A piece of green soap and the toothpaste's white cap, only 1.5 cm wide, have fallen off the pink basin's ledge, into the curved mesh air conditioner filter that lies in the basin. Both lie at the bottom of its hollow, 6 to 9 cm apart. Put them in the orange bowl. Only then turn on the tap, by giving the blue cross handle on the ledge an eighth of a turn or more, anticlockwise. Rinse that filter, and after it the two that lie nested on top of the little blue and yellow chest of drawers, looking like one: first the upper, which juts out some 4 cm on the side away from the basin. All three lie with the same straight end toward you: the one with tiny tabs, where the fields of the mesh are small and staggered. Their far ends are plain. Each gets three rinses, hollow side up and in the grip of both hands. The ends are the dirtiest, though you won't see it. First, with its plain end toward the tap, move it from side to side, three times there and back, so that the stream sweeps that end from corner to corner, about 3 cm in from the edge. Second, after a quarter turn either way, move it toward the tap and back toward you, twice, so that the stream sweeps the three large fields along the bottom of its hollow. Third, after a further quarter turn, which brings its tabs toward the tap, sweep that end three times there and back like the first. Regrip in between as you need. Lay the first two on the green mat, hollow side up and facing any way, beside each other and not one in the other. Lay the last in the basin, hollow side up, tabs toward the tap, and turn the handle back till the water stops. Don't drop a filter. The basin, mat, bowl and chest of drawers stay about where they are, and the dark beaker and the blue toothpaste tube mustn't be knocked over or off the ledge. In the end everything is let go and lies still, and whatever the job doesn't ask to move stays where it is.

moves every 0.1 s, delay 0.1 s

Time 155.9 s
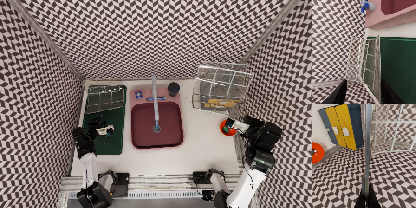C571 R604690303522555580511417554001 L414744313529539587518588455051

R483516472494505502500 L527512469488500498500
R477520470493503502500 L533511464488501499500
R483517474494503501500 L527509469490501499500
R486521475494502501500 L526510469490501499500
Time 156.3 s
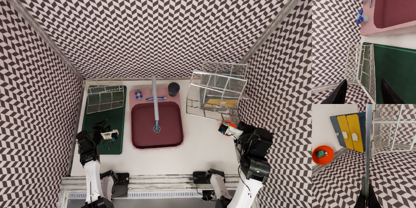C571 R596692297521558579512419557001 L423742306531543585516586451051

R485528477493500501500 L527514467488501499500
R480535477492498501500 L532511463487502500500
R484527481493498500500 L524511469489501500500
R485525481494499500500 L522511470489500500500
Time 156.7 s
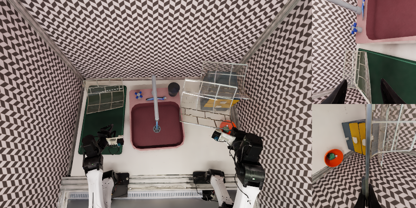C571 R589699291516562577510422561001 L433740298534548581512583446051

R485526481495499500500 L523508469489500500500
R480532479494497500500 L528504466489501501500
R487527482494499500500 L520501472492499501500
R489525482495500500500 L517498474492498502500
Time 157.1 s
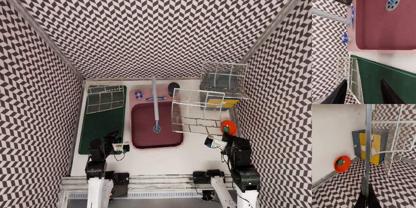C571 R580706286509566575505425565001 L443741288538554575508578439051

R487525482495500500500 L519499473492497502500
R482533480494498499500 L524498469491498502500
R489527484495500499500 L515498475494496502500
R495527483495503499500 L510497479494493502500
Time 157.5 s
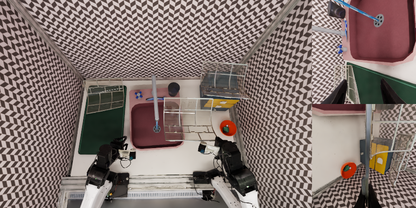C571 R572714281501569572500428569001 L454740279543559568502575434051

R497528483495505499500 L511497479494492503500
R491534481494502499500 L520494475494495502500
R497528484495503499500 L511495483495493502500
R503529485496505499500 L510496489495490502500
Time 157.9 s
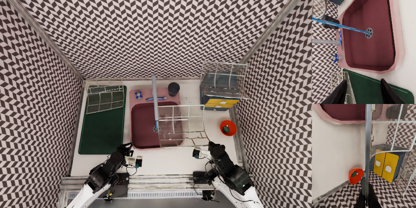C571 R566722276497573568497432573001 L463738270545564562497571429051

R504530484496506499500 L513495490496489502500
R500537481494504499500 L525491486496493501500
R502530485495504499500 L516492492498492500500
R505529487496505499500 L516491494498490500500
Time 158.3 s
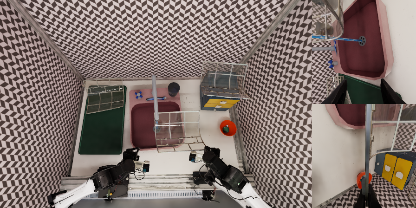C571 R562732271495578563498437578001 L472737264544569557495565425051

R505529487496504499500 L519490493498491500500
R501534484495502499500 L529486487497494499500
R503527488496503498500 L521489492498494499500
R504519491498504499500 L519491492498494499500
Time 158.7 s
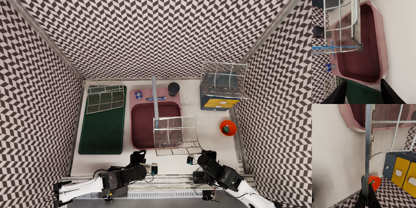C571 R561741266494582557498442582001 L482734260541573555496562422051

R506514494499504499500 L521490490498495499500
R506514494500503498500 L527485489498496499500
R507512496500502497500 L523489491498496500500
R508508498501502497500 L517495496499496500500
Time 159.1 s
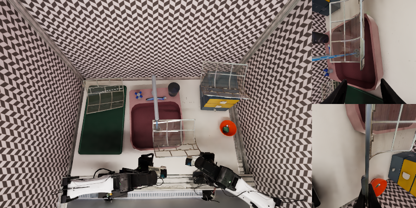C571 R559745264493583555500445584001 L492732255540575553497559419051

R509504500502503497500 L512498498499496501500
R509504500502502497500 L512499499
R509504500502502497500 L512498499500498500500
R509503501502501496500 L510499500
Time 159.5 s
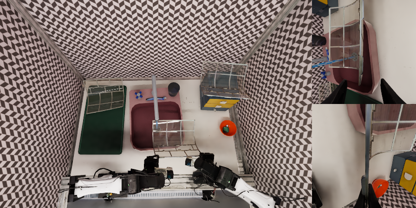C571 R559746264493584554501446584001 L498732254538577551498556417051

R508502501502501496500 L507497500
R506501501501500497500 L507498502
R504501500 L506499504
R503501500 L506501505501500499500
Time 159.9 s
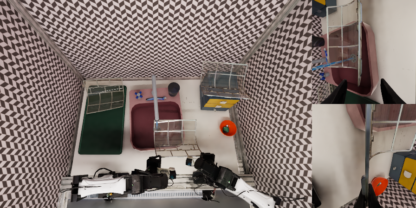C571 R561747264495583556501444583001 L500733253537578551498555417051

L507502506
L505502504
L503501504
L501500503
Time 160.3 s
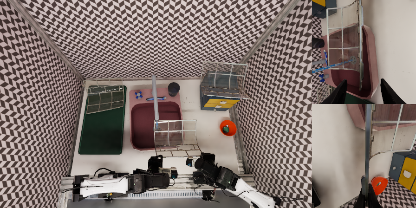C571 R562747264496583556500444583001 L503734253538577551499555417051

L500500503
L499500503
L499500502
hold
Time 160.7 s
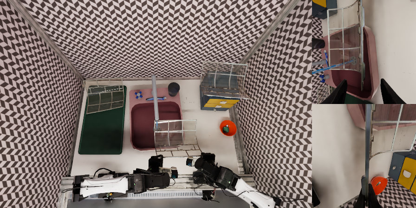C571 R562747264496583556499444583001 L503733254539577551498556417051

hold
hold
hold
hold
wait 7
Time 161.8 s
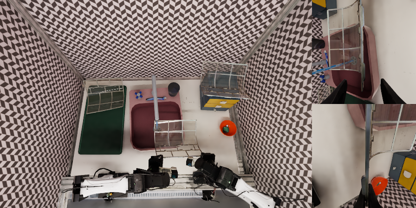C571 R562747264496583556499444583001 L503734254538577551498556417051

L504510509499499499500
L508521517
L511524518
L516521512
L517512504498503498500
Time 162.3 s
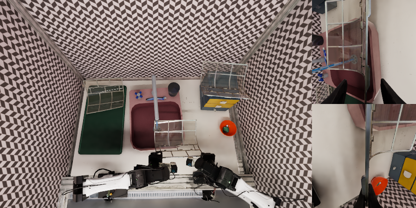C571 R562747264496583556499444583001 L502739260536577553500556417051

L513507500498503498500
L509503498498502498500
L506503497
L505503497498502500460
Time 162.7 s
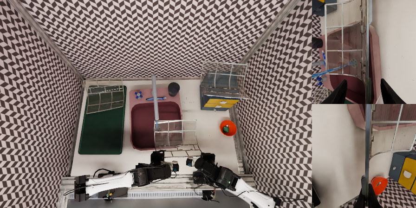C571 R562747264496583556499444583001 L505741261538576552501556417051

L504504497498502500460
L503504498498501501468
L503503498499501500488
L501501499
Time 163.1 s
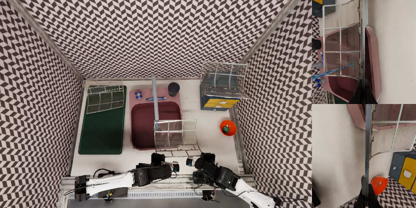C571 R562747264496583556500444583001 L506742260538577550499555416002

L501499501
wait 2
R484499501 L486499500500497499500
R469499503501498501500 L471500499501496500500
R458499505501498501500 L460499498501495500500
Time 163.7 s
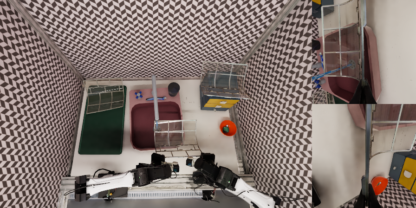C571 R560748263496583555499445583001 L505743259538578550499555416001

R452496506502497502500 L455496498502495500500
R452493506503497502500 L455493498503495500500
R454493506504497502500 L457493498503495500500
R454493504503497502500 L456493497503495500500
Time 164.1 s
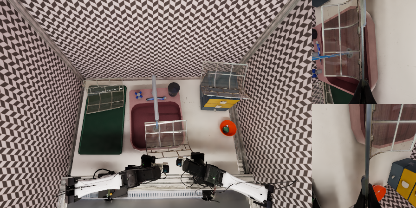C571 R546749264494584554495446584001 L491743258536578551502554416001

R453493503503497502500 L456494496503495500500
R455493503503497501500 L457495495503495499500
R454494501503496501500 L456495493503494499500
R454495500503496501500 L456495492503493499500
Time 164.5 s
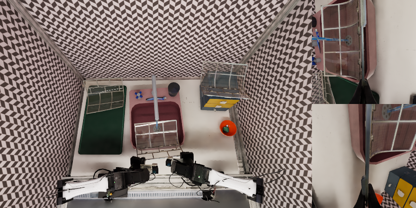C571 R532749264492584554492445583001 L477743256533578553505554416001

R456495499503496501500 L458494492503494500500
R455495498502496501499 L457495491502494500500
R454495496502496501499 L456495490502494499500
R455496496502496500499 L457496489502494499500
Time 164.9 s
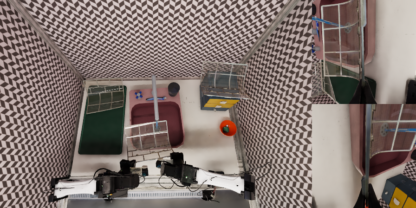C571 R518748263489583554489445583001 L464743252530578554509555417001

R483497500502499500499 L484496499502496499500
R513497505502502500499 L512495510502499498500
R533496508502503500499 L532494515502502498500
R543496507502504500499 L543494516502503498500
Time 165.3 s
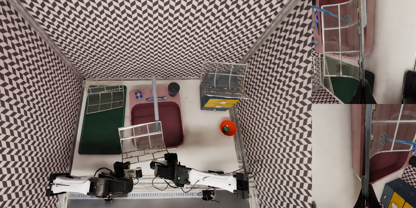C571 R514748263488583554488445582001 L459743251529578555510555417001

R546496506502504499500 L546494516503504497500
R543496505502505500500 L543493515502504497500
R543496504502505500500 L543492514502504498500
R543496503502505500500 L543491513502504498500
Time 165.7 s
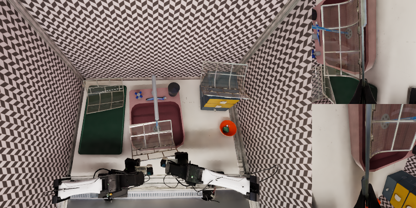C571 R528749265491583555491444583001 L473743255532578554507555417001

R542496503502504500500 L542492512502504498500
R542496502501504500500 L543492512502504497500
R542496502501504500500 L543492511502504498500
R540496501501504500500 L542493510501504499500
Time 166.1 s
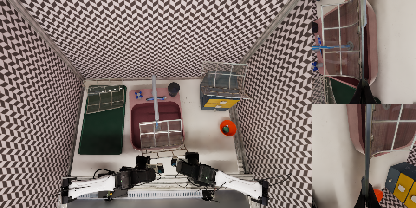C571 R543748265494583556495444583001 L487743258534578553503555417001

R541497499501504501500 L542494508501504499500
R541498497501504501500 L542494507501504499500
R540498496501504501500 L542495505501504499500
R510497499500501501500 L513494502501501499500
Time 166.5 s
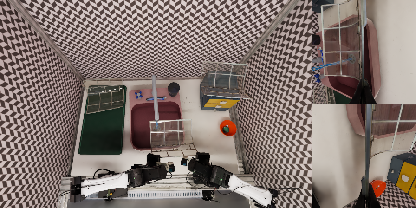C571 R557748264497582556499443582001 L501743260537577552499556417001

R481497502500498501500 L484495499500498499500
R458497505500496502500 L461495497500496500500
R450496506501496502500 L452495496500495500500
R450494505502496502500 L453494496501495499500
